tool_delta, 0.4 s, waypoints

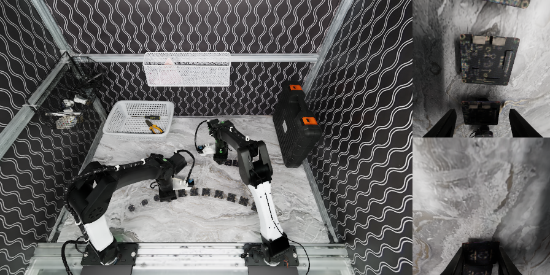R 71 866 551, 2 100 0, 13 0 99, 37. L -171 851 361, -4 100 0, 21 1 -98, 61. Camera 879, 0 78 63, 100 0 0

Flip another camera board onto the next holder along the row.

R509499450497513501494 L503501455495518485501
